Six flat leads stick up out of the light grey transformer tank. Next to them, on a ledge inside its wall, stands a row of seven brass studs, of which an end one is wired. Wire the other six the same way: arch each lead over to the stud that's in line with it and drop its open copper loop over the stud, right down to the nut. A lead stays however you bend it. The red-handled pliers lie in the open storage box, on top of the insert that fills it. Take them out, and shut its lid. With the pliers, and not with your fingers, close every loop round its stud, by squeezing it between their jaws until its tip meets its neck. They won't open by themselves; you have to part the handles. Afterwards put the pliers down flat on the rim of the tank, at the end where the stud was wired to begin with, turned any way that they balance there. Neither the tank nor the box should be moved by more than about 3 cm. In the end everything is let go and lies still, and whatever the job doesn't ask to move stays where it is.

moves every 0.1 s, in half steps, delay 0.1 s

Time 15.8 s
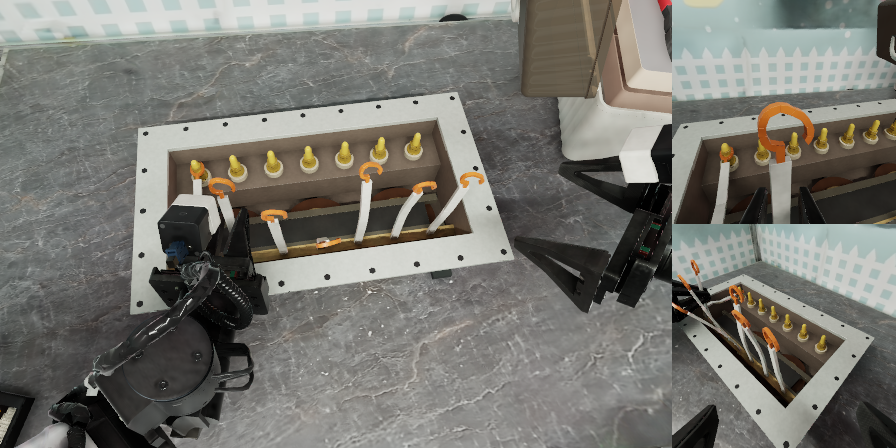C564 R550590299425536556561502580094 L475604304509514599600499491021

L498498498
L498502498
L498504498
hold
hold
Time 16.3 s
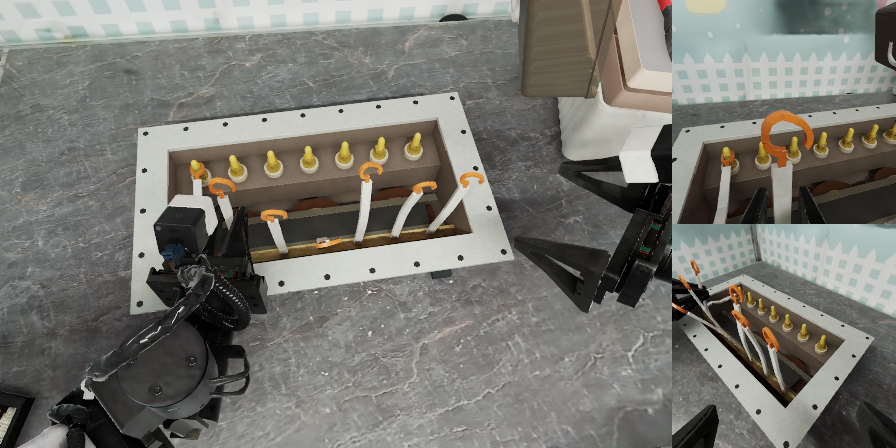C564 R550590299425536556561502580094 L475603304509513599600499491021

hold
hold
L500500500500500500478
L500500500500500500478
L500500500500500500491
L500500500500500500491
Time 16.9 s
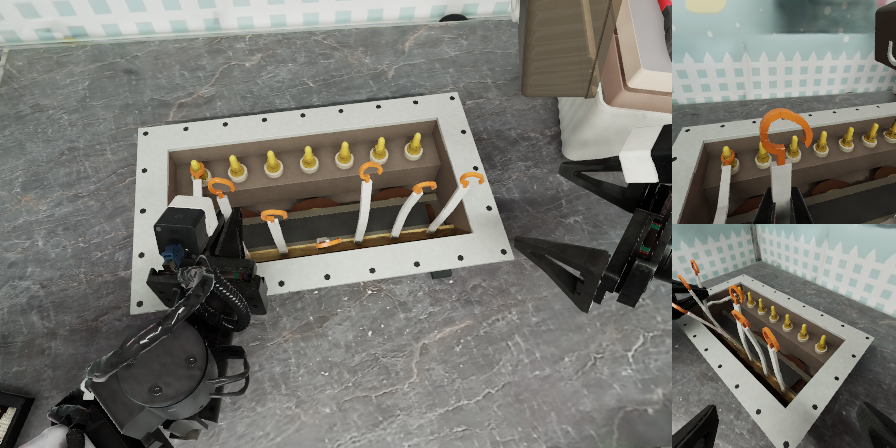C564 R550590299425536556561502580094 L475604304509514599600499491010

L500500500500500500491
L496518504480500502491
L493538507461500505491
L493552509445502505491
L489564511435500507491
L487568509431500504491
L488570503430500502491
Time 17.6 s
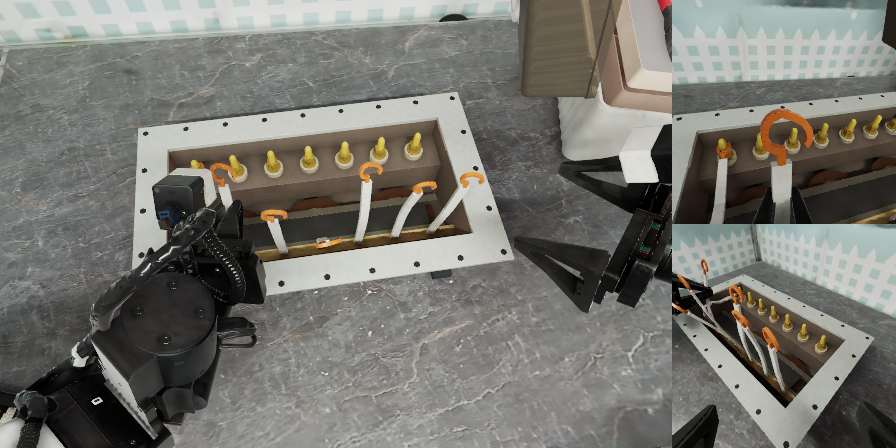C564 R550590299425536556561502580094 L475604308510533594599495491009

L486572495430500502491
L487572489428500500491
L487574485428500500491
L485576485426498498491
L486576481426498498491
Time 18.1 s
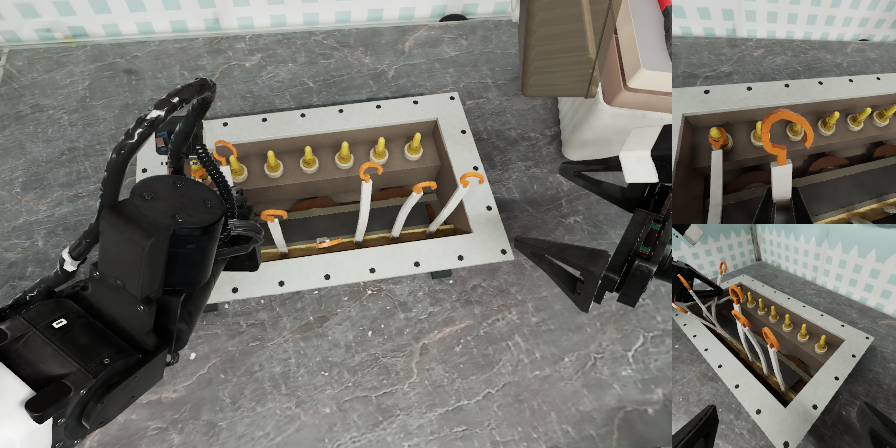C564 R550590299425536556561502580094 L474607312512559580599488494010

L486576477426498498491
L488574471426498498491
L489574467424498496491
L487572463424498496491
L487570459424498496491
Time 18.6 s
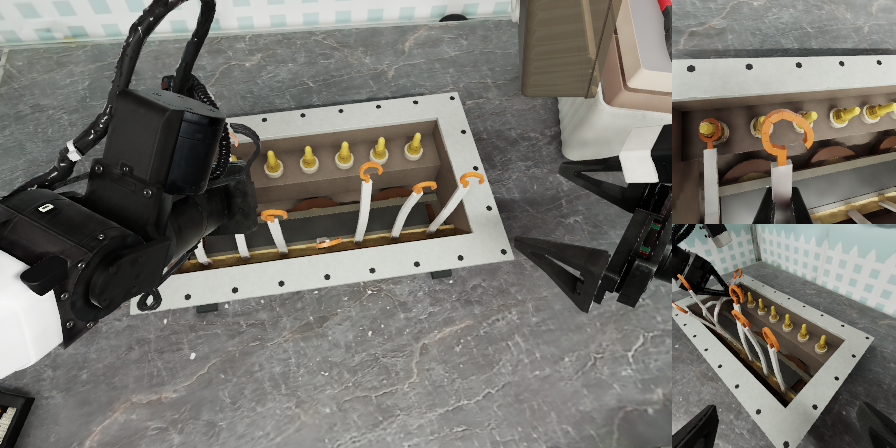C564 R550590299425536556561502580094 L473611317514580559598482500010

L490568455424498496491
L490566451424498496491
L490564449424498496491
L491560445422498495491
L493552441436498497491
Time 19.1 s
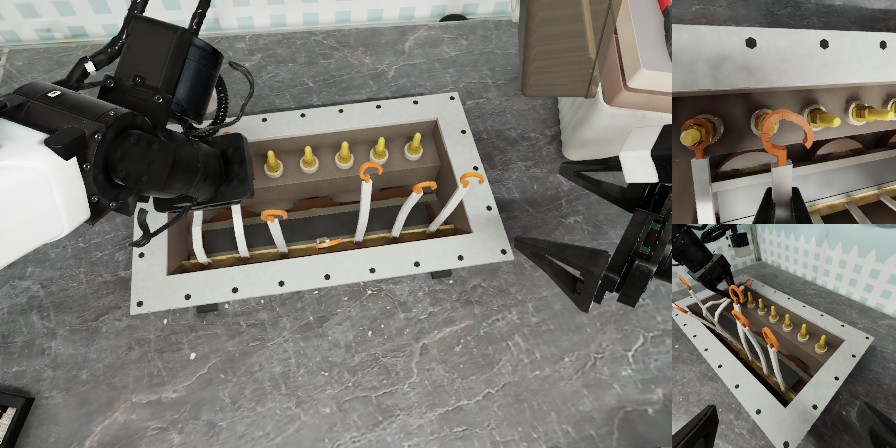C564 R550590299425536556561502580094 L472616319518593533598479507010

L493542439450498500491
L496522455472498498491
L498504480486498497491
L499504484488498499491
L497504484488500499491
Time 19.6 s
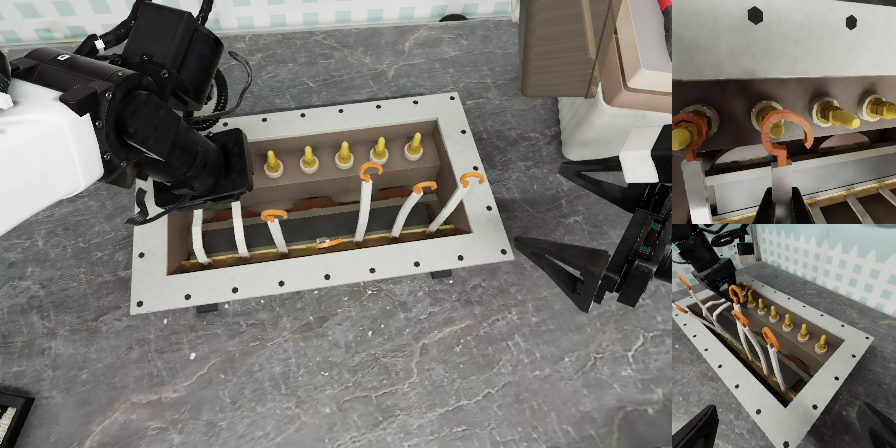C564 R550590299425536556561502580094 L472618318519595525597478509010

L497504484488500499491
L497506484488498499491
L497506484488500499491
L497504484488500499491
L497506486488500499491
L497506488490498499491
L497508492494498501491
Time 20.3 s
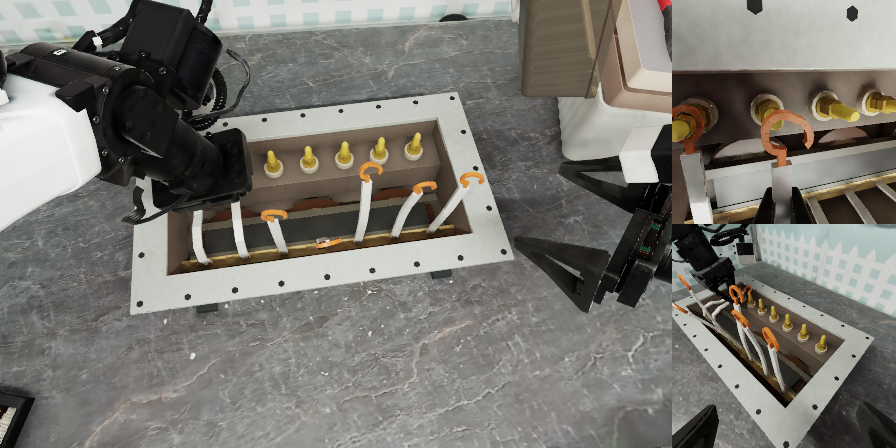C564 R550590299425536556561502580094 L473617317520595522597477510010

L497508494
L496508496
L496508498
L496506498
L496506500
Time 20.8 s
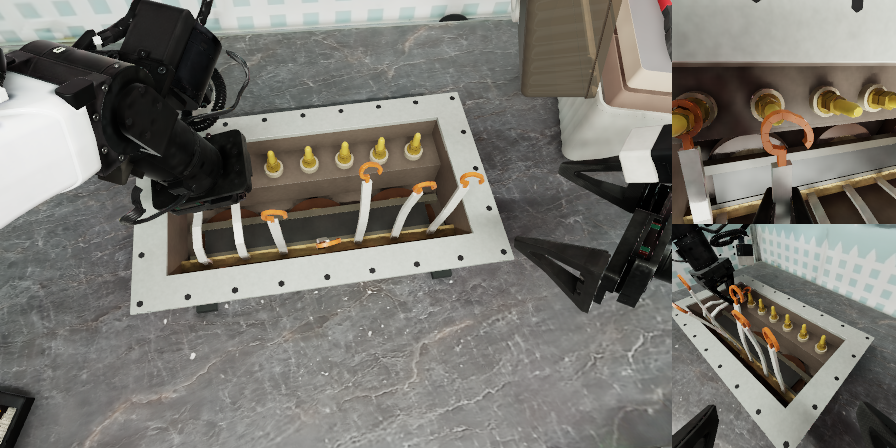C564 R550590299425536556561502580094 L473618316521596521597477511010

L498504500
L498504500
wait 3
L498500504498500502491
L495498508
L495496512
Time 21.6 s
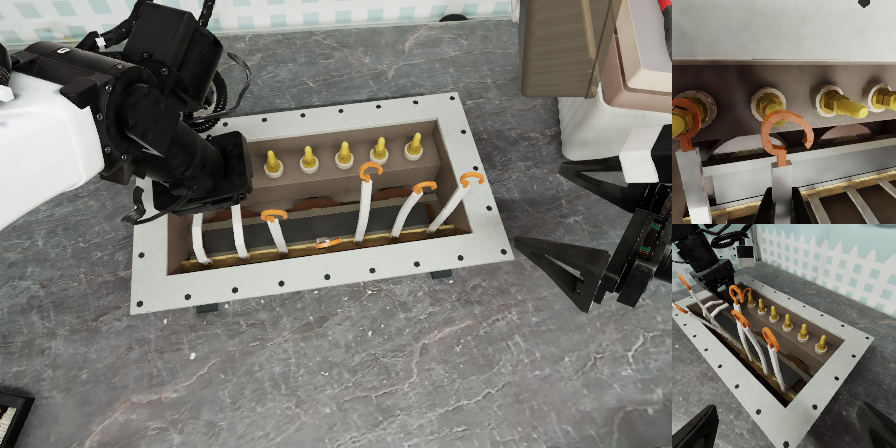C564 R550590299425536556561502580094 L473618316520596519597478511010

L493494515498500500491
L495494514496500500491
L495496512496500500491
L495498510496500498491
L495498508496500498491
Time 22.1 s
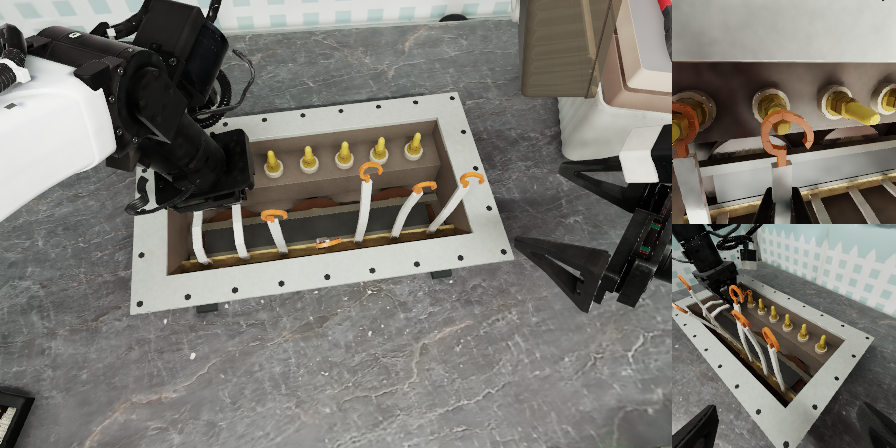C564 R550590299425536556561502580094 L473619316519597514597479512010

L496502504492500497491
L496506498488502499491
L497510494484502499491
L497512490482502498491
L499512488482502497491
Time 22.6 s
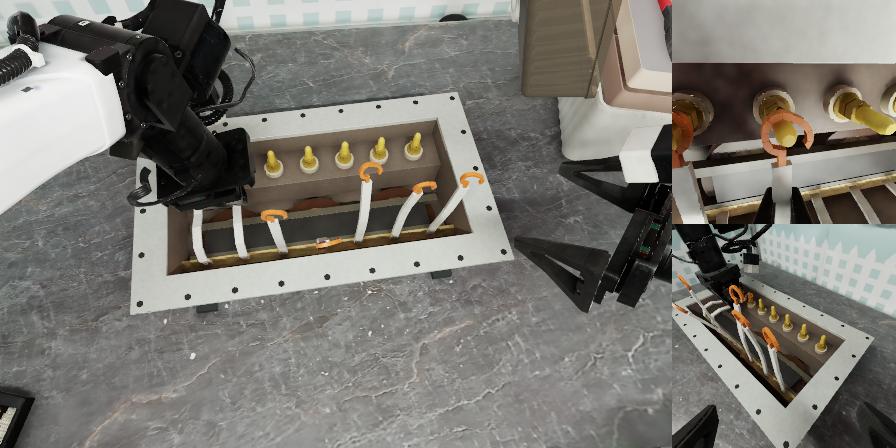C564 R550590299425536556561502580094 L472621316519598507597480514010

L499512484482502497491
L499506486486502497491
L499502492492502497491
L498500498496502498491
L498498504500502498491
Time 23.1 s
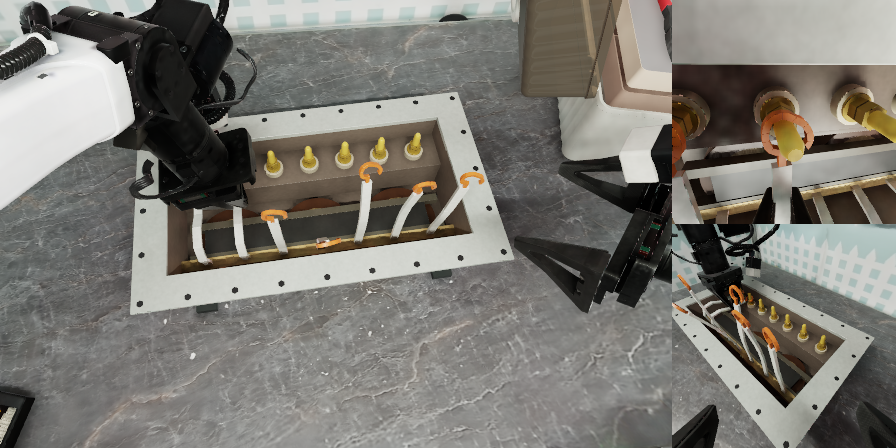C564 R550590299425536556561502580094 L472622316519598503597481515010

L499496508
L499496506
L499496506
L499496506
L499496506
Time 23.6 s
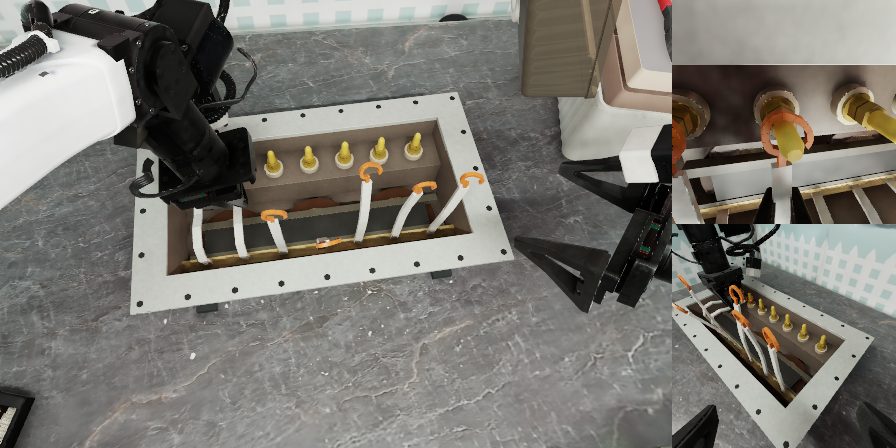C564 R550590299425536556561502580094 L472622316519598502597481515010

L499496506
L499496506
L499496506
L499498506
L501498506
L501498506
L501498506
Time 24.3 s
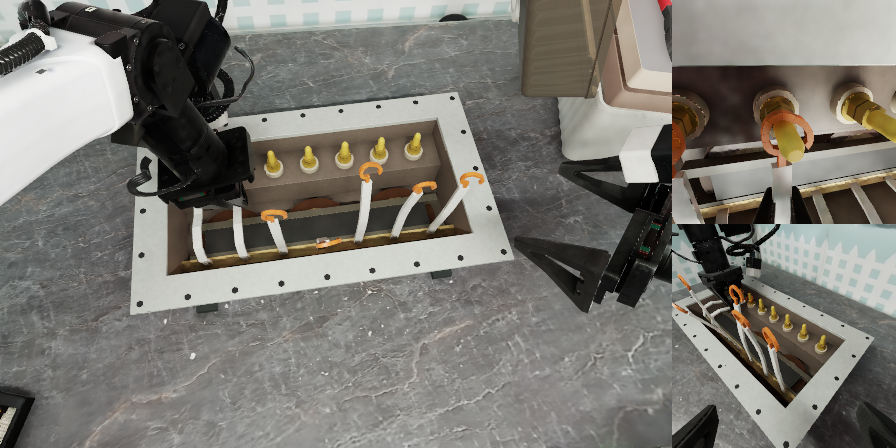C564 R550590299425536556561502580094 L472622316520598501597480515010

L500498504
L500498504
L500498504
hold
L500498504
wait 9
L500498502502498498514
L500498504502498498513
L500498502502498498511
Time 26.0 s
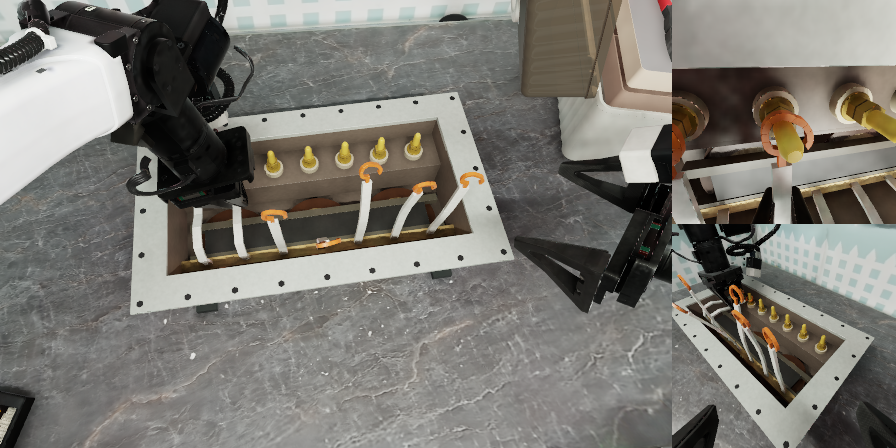C564 R550590299425536556561502580094 L472622317521598502597479514021

L504498496
L507500491
L507500491
L501474486512502501500
L495448484526502504500
L492432473542502506500
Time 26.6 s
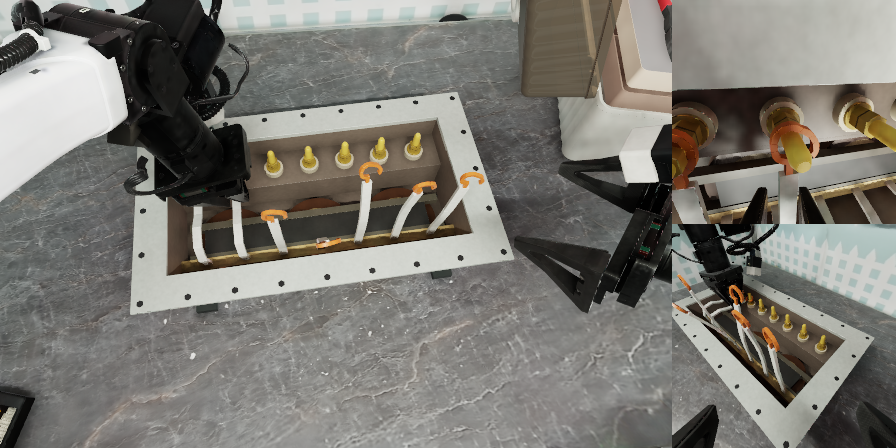C564 R550590299425536556561502580094 L471621316520598505597479514021

L497422470555502509500
L503438464565502510500
L509454467571500510500
L511464469576500508500
L512460477580496507500
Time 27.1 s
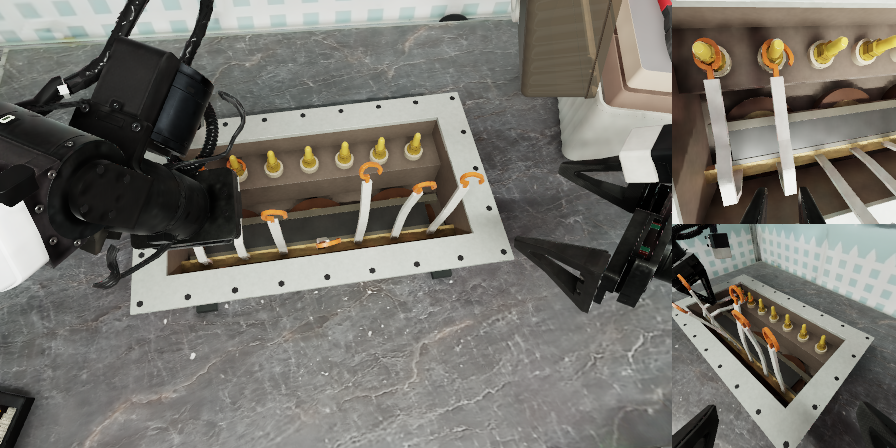C564 R550590299425536556561502580094 L471612302515592537599484500021

L514452481582496505500
L513444483584494503500
L513442485586492503500
L511442483586492501500
L520444496586490501500
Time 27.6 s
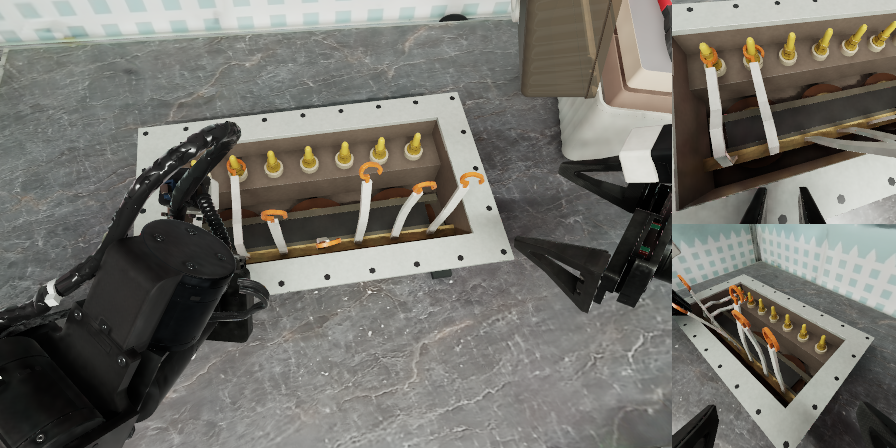C564 R550590299425536556561501580094 L475609290514567572599493487021

L528444506586490499500
L542446526586490499505
L553446535587490497505
L546444546573490492500
L538434551561492485500
